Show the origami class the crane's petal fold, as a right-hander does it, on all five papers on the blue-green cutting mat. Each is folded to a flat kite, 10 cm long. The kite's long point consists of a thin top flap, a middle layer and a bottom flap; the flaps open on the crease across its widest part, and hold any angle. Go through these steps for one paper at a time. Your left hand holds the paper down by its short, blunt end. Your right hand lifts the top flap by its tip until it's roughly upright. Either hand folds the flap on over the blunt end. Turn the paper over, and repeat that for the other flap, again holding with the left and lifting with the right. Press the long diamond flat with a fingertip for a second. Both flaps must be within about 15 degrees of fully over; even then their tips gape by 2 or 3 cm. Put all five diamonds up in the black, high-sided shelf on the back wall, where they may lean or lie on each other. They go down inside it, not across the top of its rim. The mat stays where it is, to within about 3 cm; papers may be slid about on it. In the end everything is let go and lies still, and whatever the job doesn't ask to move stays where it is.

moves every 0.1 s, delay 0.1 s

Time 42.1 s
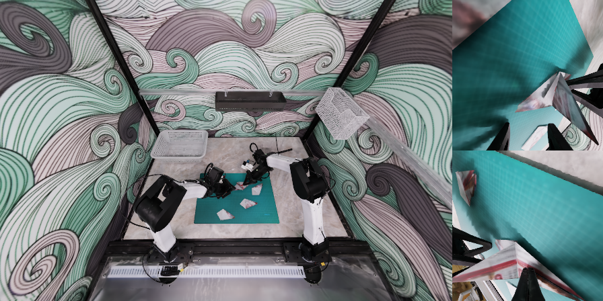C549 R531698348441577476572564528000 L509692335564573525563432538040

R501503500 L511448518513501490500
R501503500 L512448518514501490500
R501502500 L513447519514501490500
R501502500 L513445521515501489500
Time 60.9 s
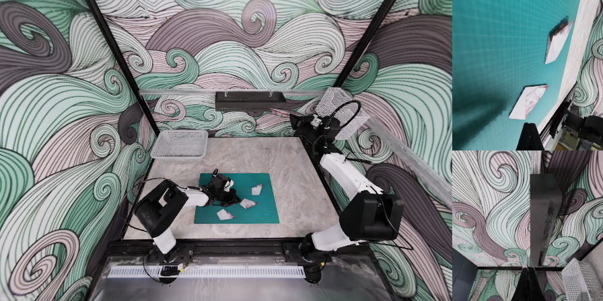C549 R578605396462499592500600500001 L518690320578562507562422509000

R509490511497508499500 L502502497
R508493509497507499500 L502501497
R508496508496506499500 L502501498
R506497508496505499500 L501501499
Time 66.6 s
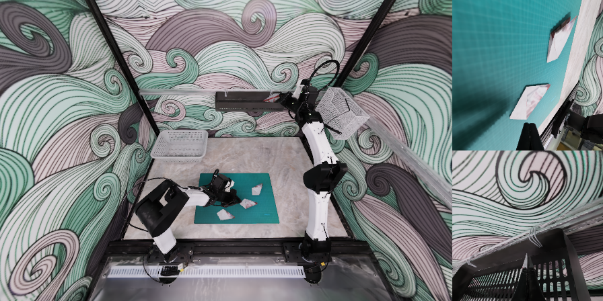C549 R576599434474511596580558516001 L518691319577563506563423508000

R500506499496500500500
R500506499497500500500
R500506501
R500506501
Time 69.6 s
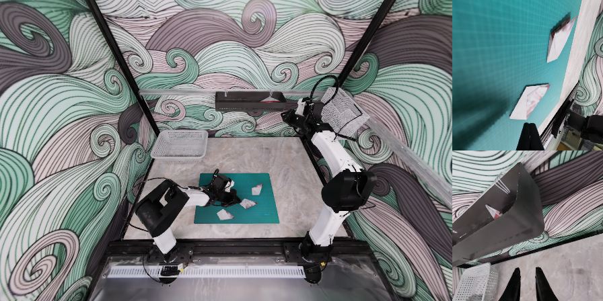C549 R580617411473538589581558500016 L518691319577563506563423508000

R497456463510494497500
R495471459505493497500
R494473457505493497500
R493471458505493497500
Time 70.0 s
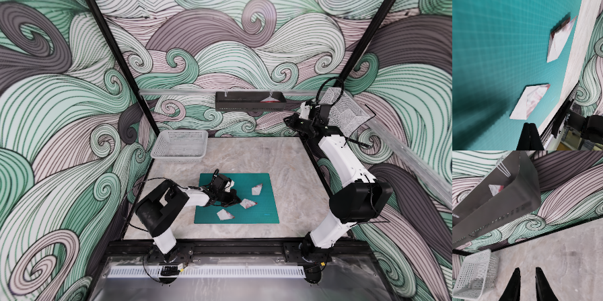C549 R580619399471545584583556499016 L518691319577563506563423508000

R493471459506493496500
R491473462506493496500
R489478463505493496500
R488481465505493497500
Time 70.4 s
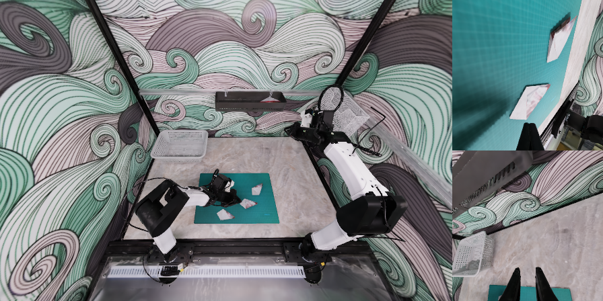C549 R580624385469556577585552496016 L518691319577563506563423508000

R485483467504493497500
R485484468504493497500
R485485470505493497500
R486487471505493497500
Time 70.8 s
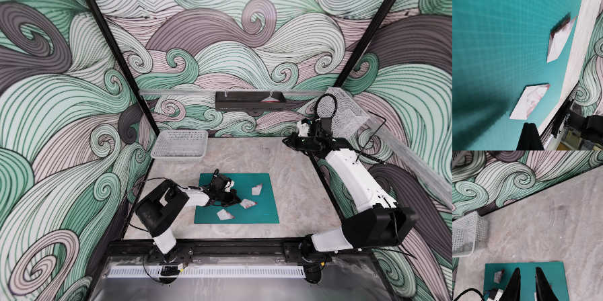C549 R576632372467566567587549495016 L518691319577563506563423508000

R487489473504494497500
R487489476504494497500
R487492478504495497495
R487494478504495497495
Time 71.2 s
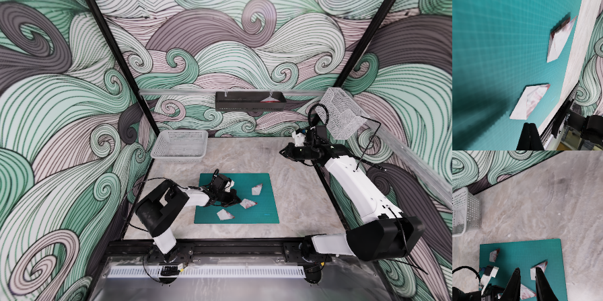C549 R573639360465575556589545495015 L518691319577563506563423508000

R488495479504495497493
R488496481504496497494
R487497483504496497495
R487499485504496498500
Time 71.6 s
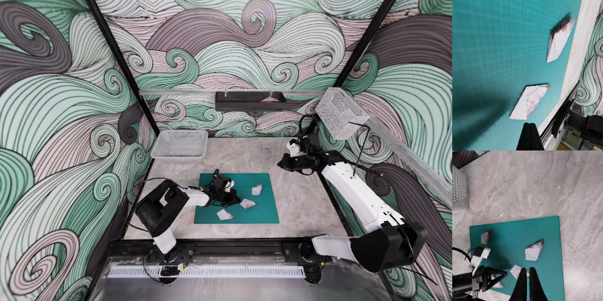C549 R569648348466583544592539495002 L518691319577563506563423508000

R487500487504496499500
R486502488503497499500
R485502489503497499500
R484504491503497500500
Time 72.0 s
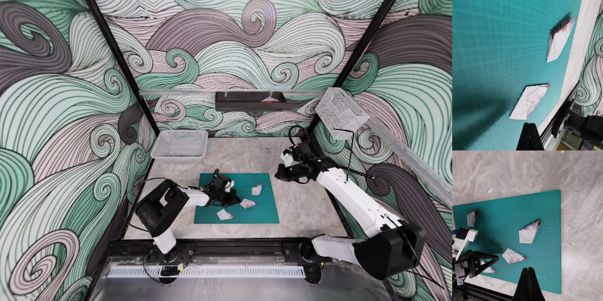C549 R566658338469590531594534497000 L518691319577563506563423508000

R484506492503498500500
R484507493503498501500
R482508495503498501500
R482510498503499501500
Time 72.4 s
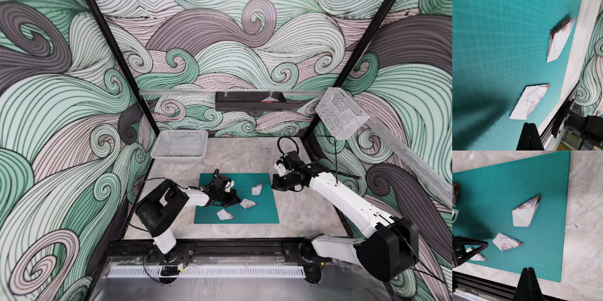C549 R563667328472594518596528499000 L518691319577563506563423508000

R480512500502499501500
R479517503502499502500
R478521506501499502500
R478520509502499503500
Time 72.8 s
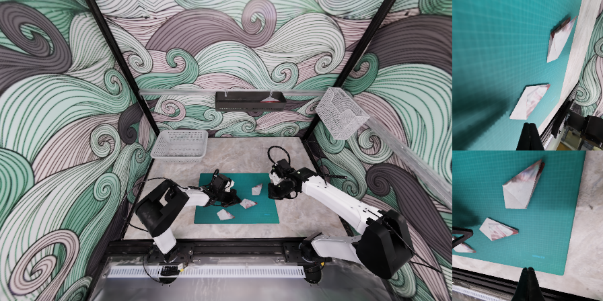C549 R560677319477597505597523500000 L518691319577563506563423508000

R480509515505500504500
R480505520507500505500
R480504522507500505500
R481506522507500505500
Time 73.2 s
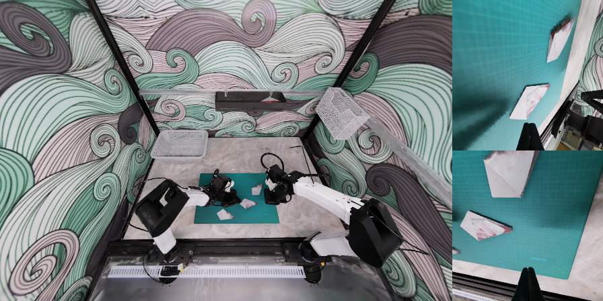C549 R558685316480598497598520501000 L518691319577563506563423508000

R482505521507500505500
R483501521508501506500
R482498523508501506500
R482498522508500506500
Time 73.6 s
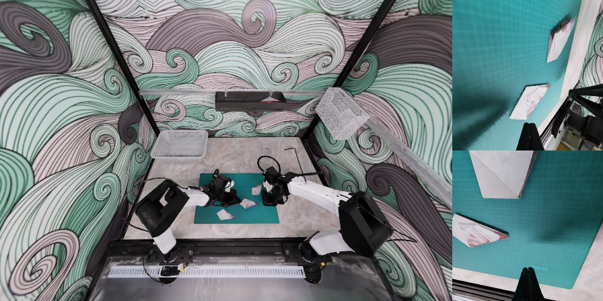C549 R557690315482598493598518501000 L518691319577563506563423508000

R482498522508500506500
R481497522508500507500
R482497522508500507500
R482495521508501507500
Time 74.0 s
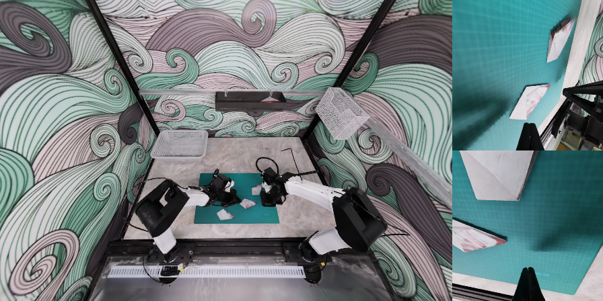C549 R557693315484598491599517501000 L518691319577563506563423508000

R483493521509501507500
R483490521509501507500
R483490522509501507500
R483490522509501507500
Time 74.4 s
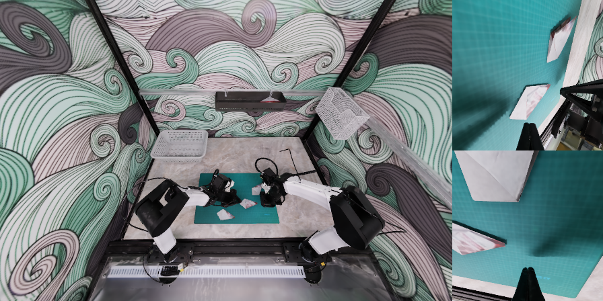C549 R556694315484598490599516502000 L518691319577563506563423508000

R483490522509501507500
R485490521508501507500
R487490518507501506500
R490492513505500505500
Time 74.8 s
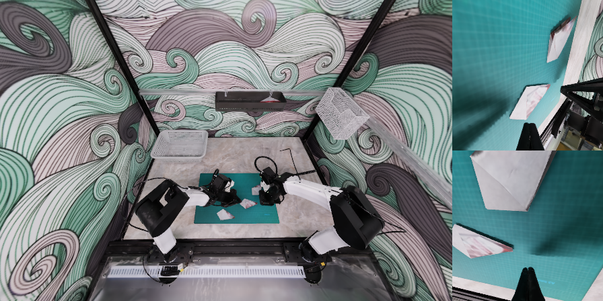C549 R554693318481598495598519502000 L518691319577563506563423508000

R495495507503500503500
R498497502
R500498500
R501498500
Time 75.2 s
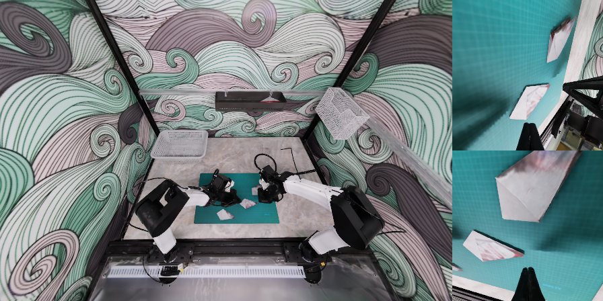C549 R552692320478597498597522502000 L518691319577563506563423508000

R501498500
R501498500
hold
hold
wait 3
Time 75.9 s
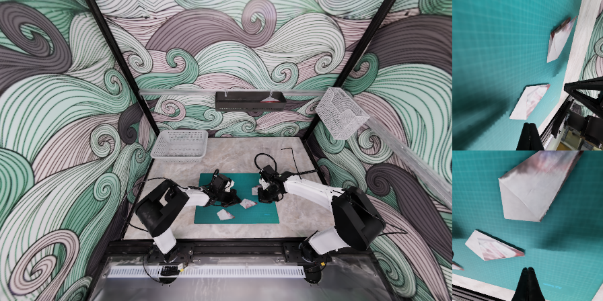C549 R552692320477597498597523503000 L518691319577563506563423508000

hold
R500509497 L501503499
R500518495 L502507498
R500520496 L502510498
R500520495 L501513497
R499517497 L500515497
R499518497 L499517496
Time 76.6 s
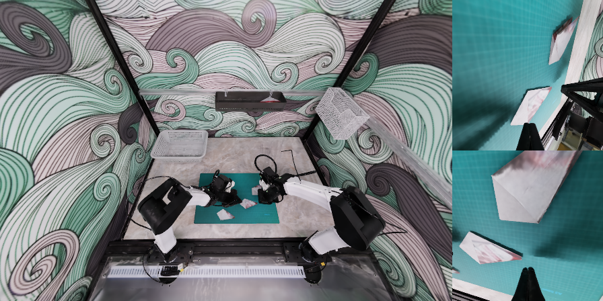C549 R552694320477597499597523503000 L520693320578563507562422508000

R501519496 L498519495
R501519495497500498500 L497519495
R501516494497499498500 L497514496
R500513494498499498500 L496510496
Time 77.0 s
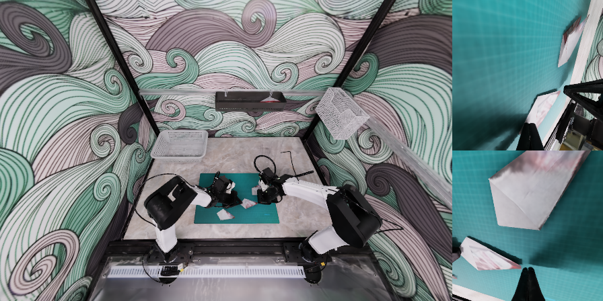C549 R551696320476597500597524503000 L520696320578562507561421507000

R497511494 L495510495498499503500
R495511494497500498500 L494510494498499503500
R495511494497500498500 L494510494498499504500
R494510496498501498500 L494510494498499504500
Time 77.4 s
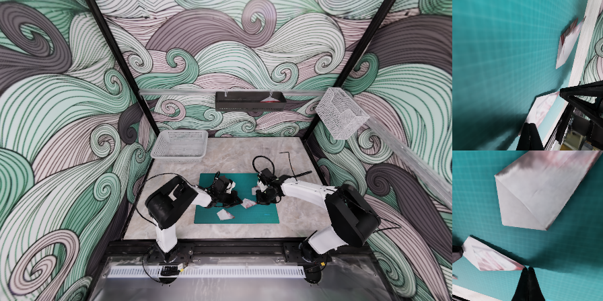C549 R550697320476597499597524504000 L521696320579561507561421506000

R495507497 L494511494497499504500
R496504498 L494510494497499504500
R495502498 L494510494497499504500
R495500498 L494510494497499504500
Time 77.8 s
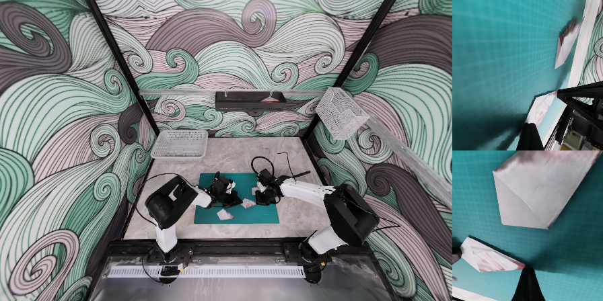C549 R550697319478597499597522502000 L521696320579560508560420506000

R494499498 L494509494497500504500
R494498498 L495509494497500504500
R493493498 L495509494497500504500
R492488499 L495509495497500504500
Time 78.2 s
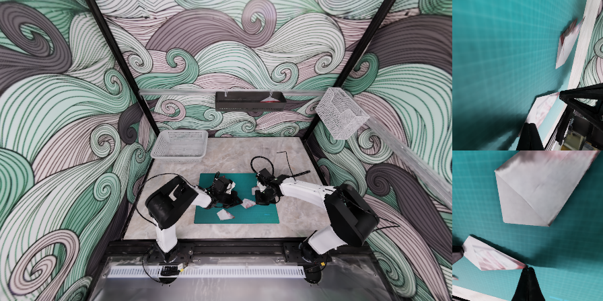C549 R549696319479598498598521502000 L521696320579561508560420506000

R492485499 L495508495497500503500
R492484499 L496507495497500503500
R498489499500499508500 L496507495497500503500
R508495498498500514500 L495507496497500503500
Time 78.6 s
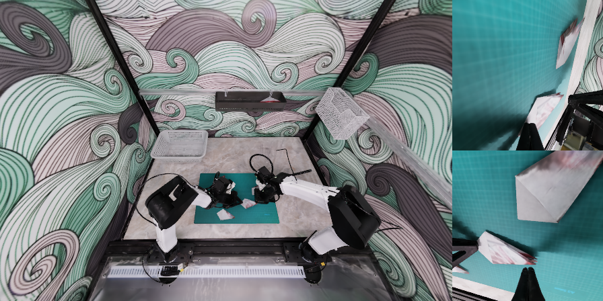C549 R547692320477597499597523503000 L521696320579561508560420506000

R515501496498499519500 L496507496497500503500
R517505496498498522500 L496507495497500503500
R508507496500496523500 L496507495497500503500
R501507498501495523500 L496507496497500503500
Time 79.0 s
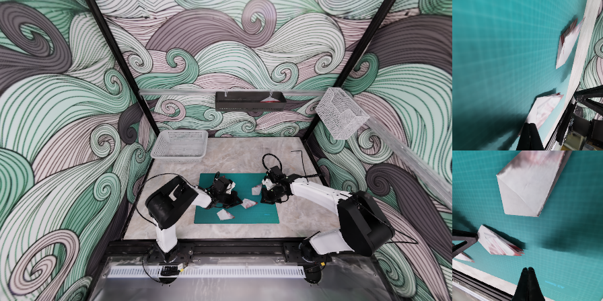C549 R553692319462592497592538497000 L521696320579561508560420506000

R497507499502494523500 L496507496497500503500
R496506500503494522500 L496507496497500503500
R496506499502495518500 L496507495497500503500
R493508497501495512500 L496507496497500503500
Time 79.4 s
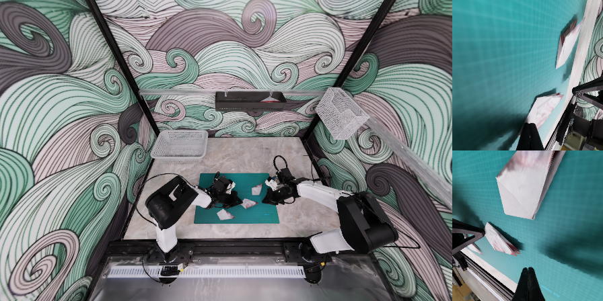C549 R555694320444583498583556498000 L521696320579561508560420506000

R489508496500496507500 L496507495497500503500
R488508495500497504500 L496507496497500503500
R491509495499498503500 L496507496497500503500
R494509493498498502500 L496507495497500503500
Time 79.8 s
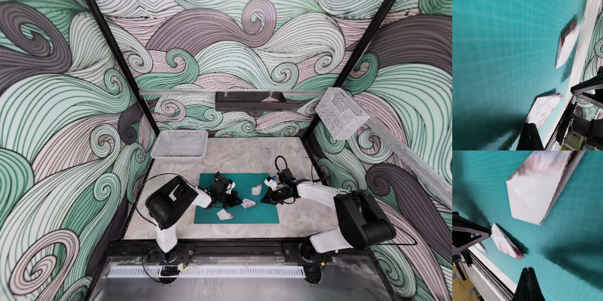C549 R553694321439579499579561502000 L521696320579561508560420506000

R496509494497499502500 L496507495497500503500
R497509493497499501500 L496507496497500503500
R498509493496499501500 L496507495497500503500
R498509492496499501500 L496507496497500503500
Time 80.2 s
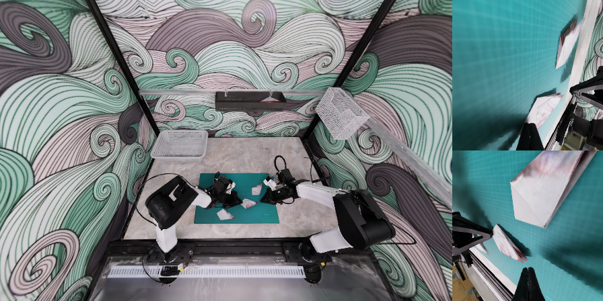C549 R552695321438578499578562503000 L521696320579561508560420506000

R499507493497499501500 L495507496497500503500
R499504496 L496507496497500503500
L496507495497500503500
L496507495497500503500
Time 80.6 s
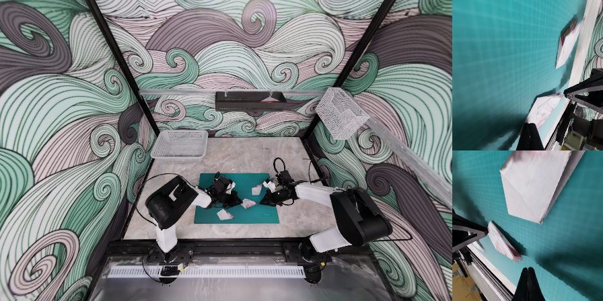C549 R552697319437578496578563501000 L521696320579561508560420506000

L495507496497500503500
L496507496497500503500
L496507495497500503500
R500499500500500493500 L496507495497500503500
R501498500500500487500 L496507496497500503500
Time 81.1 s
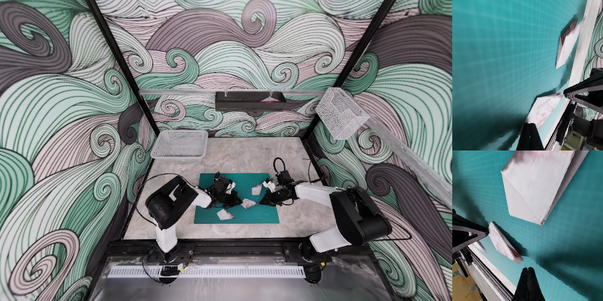C549 R551697319437578496578563502000 L521696320579561508560421506000

R502497501501501481500 L496507496497500503500
R506495506502502477500 L496507496497500503500
R509494507503504475500 L496507496497500503500
R511494507503504474500 L496507496497500503500
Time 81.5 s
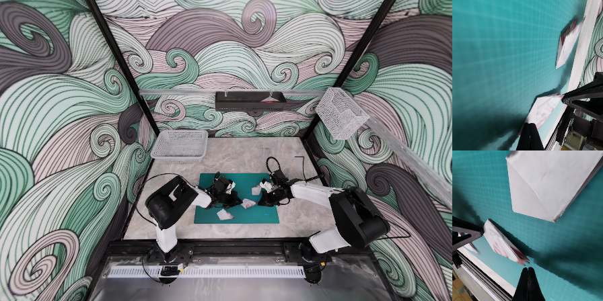C549 R549696318449586494586551505000 L521696320579561508560421506000

R512495506503505474500 L496507496497500503500
R513494506503505473500 L496507496497500503500
R513501505502505479500 L496507496497500503500
R512509505501505485500 L496507496497500503500
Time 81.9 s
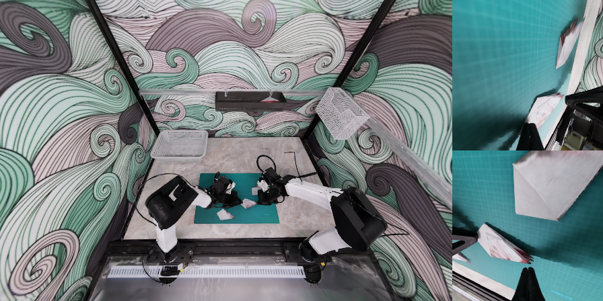C549 R549694319467594496594533507000 L521696320579561508560421506000

R513513503500505490500 L496507496497500503500
R511511503501504493500 L496507496497500503500
R508509504502503495500 L496507495497500503500
R507509503502503495500 L495507496497500503500
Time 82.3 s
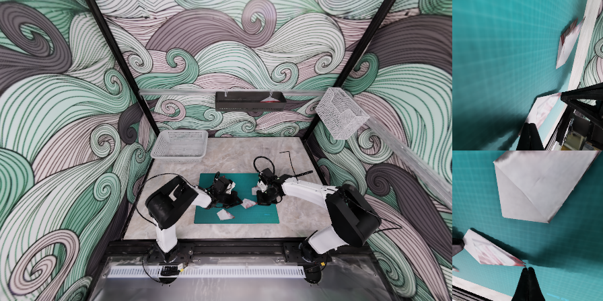C549 R550697318474596495596526504000 L521696320579561508560421506000

R506510504502502495500 L496507496497500503500
R506511504502502496500 L496507496497500503500
R505508505502502496500 L495507496497500503500
R504505505503502497500 L495507496497500503500
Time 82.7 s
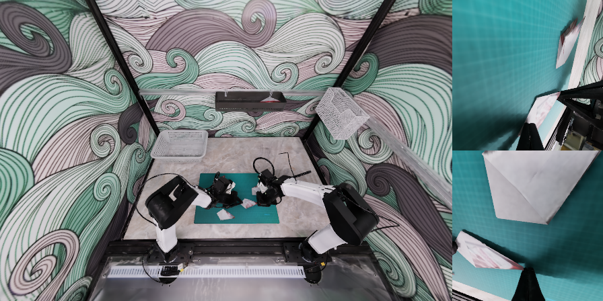C549 R550698318475597494597526504000 L521696320579561508560420506000

R501505505503502496500 L495507496497500503500
R499504505503502496500 L496507496497500503500
R496504505503502497500 L496507496497500503500
R494504506503502497500 L495507496497500503500
R494502506502502498500 L495507496497500503500
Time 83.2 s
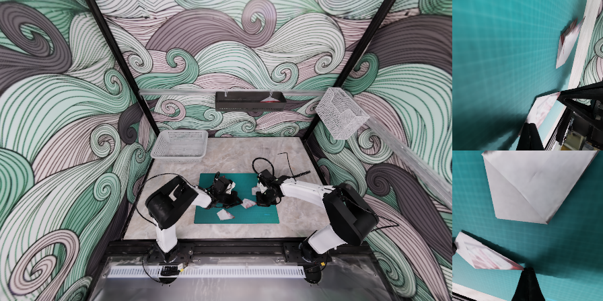C549 R550698318477597495597524504000 L521696320579561508560420506000

R494500506 L495507496497500503500
R495498506 L496507496497500503500
R495497506 L495507496497500503500
R495495506 L496507496497500503500
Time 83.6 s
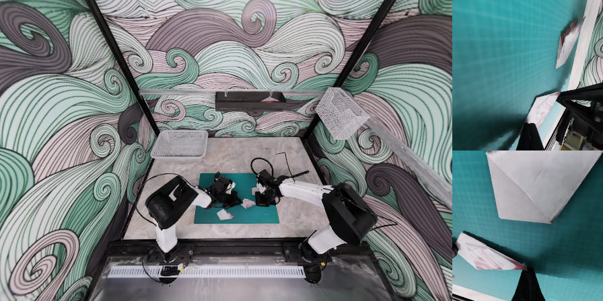C549 R549698317478597495597523503000 L521696320579561508560420506000

R496493507 L496507496497500503500
R496487507 L496507496497500503500
R496482508 L496507496497500503500
R496479507503502499500 L496507496497500503500
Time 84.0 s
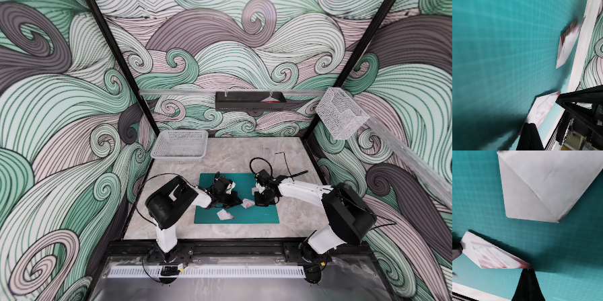C549 R548697318477597495597523504000 L521696320579561508560420506000

R498478506503502499500 L495507496497500503500
R506482503502502506500 L496507496497500503500
R513486504502502513500 L496507496497500503500
R518490503501502519500 L495507496497500503500
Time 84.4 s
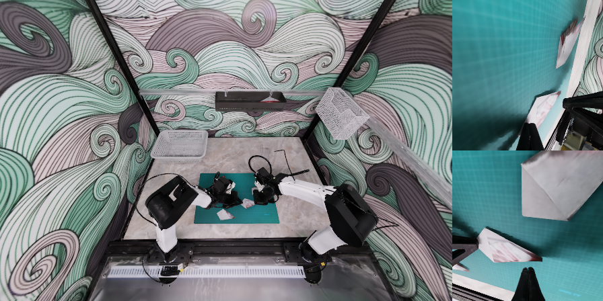C549 R547694318474596496596526503000 L521696320579561508560420506000

R518494503502500521500 L496507496497500503500
R510496503503498522500 L496507496497500503500
R503497505504497523500 L496507496497500503500
R500498506505497523500 L496507496497500503500
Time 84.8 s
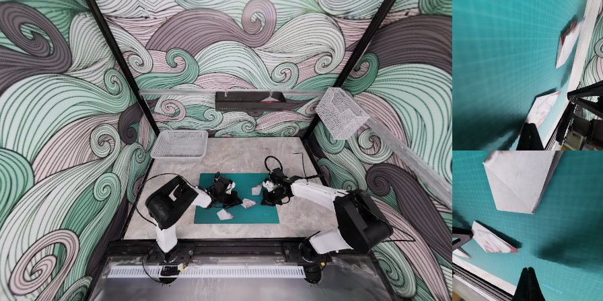C549 R554695317457590494590543497000 L521696320579561508560420506000

R500498506505497521500 L496507496497500503500
R499499505505497517500 L496507496497500503500
R495499504504497511500 L496507496497500503500
R492499503504497506500 L496507496497500503500
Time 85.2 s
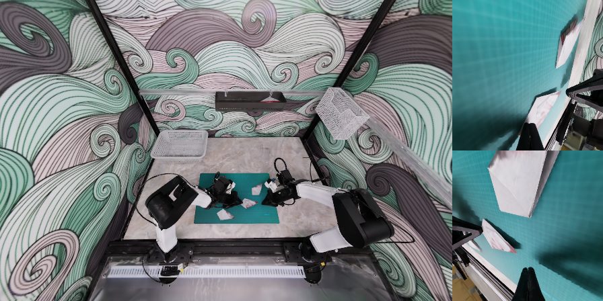C549 R554696318441580495580559498000 L521696320579561508560420506000

R491500503503498503500 L496507496497500503500
R493501502 L496507496497500503500
R496502500 L496507496497500503500
L496507496497500503500
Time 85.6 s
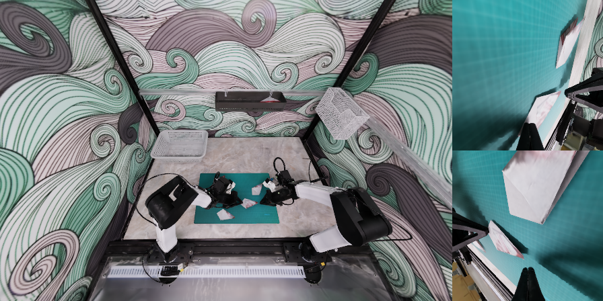C549 R552696319438578496578563503000 L521696320579561508560420506000

L496507496497500503500
L496507496497500503500
L496507496497500503500
L495507496497500503500
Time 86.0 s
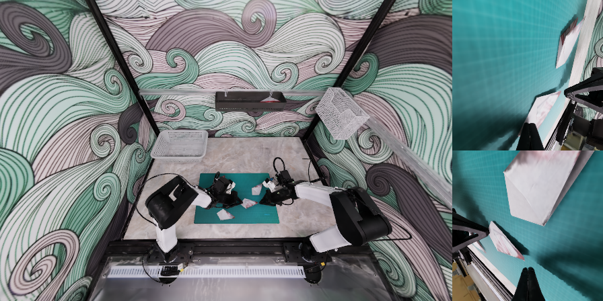C549 R551696319437578496578563503000 L521696320579561508560420506000

L496507496497500503500
L496507496497500503500
L496507496497500503500
R501499500500500494500 L496507496497500503500
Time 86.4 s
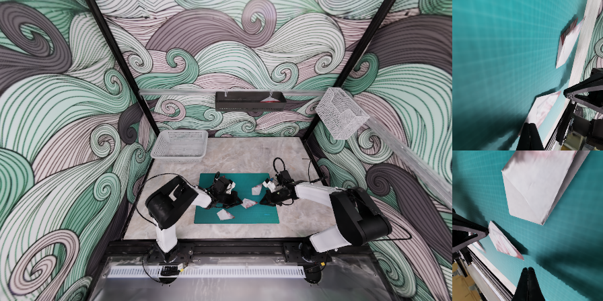C549 R552697319437578496578563502000 L521696320579561508560420506000

R501498501500500487500 L496507496497500503500
R502497502501500481500 L496507496497500503500
R504495506502501477500 L495507496497500503500
R507494508503503476500 L495507496497500503500
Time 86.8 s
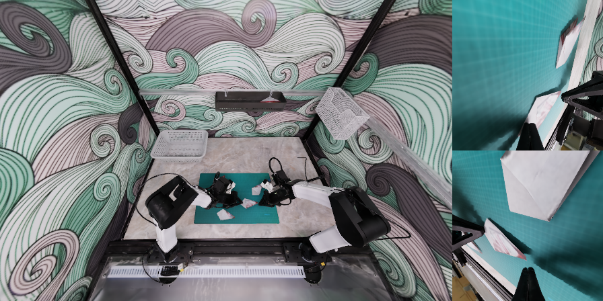C549 R550697318445583494583555503000 L521696320579561508560420506000

R510494507503503474500 L496507496497500503500
R511494507503503474500 L495507496497500503500
R512494507503503473500 L496507496497500503500
R511502506503503479500 L496507496497500503500
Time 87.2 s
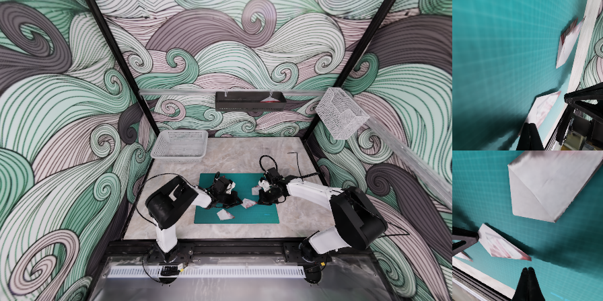C549 R549694319463593495593537505000 L521696320579561508560420506000

R511510504502504485500 L495507496497500503500
R512513503501504490500 L496507496497500503500
R510511503501503493500 L496507496497500503500
R508509503502501495500 L496507496497500503500
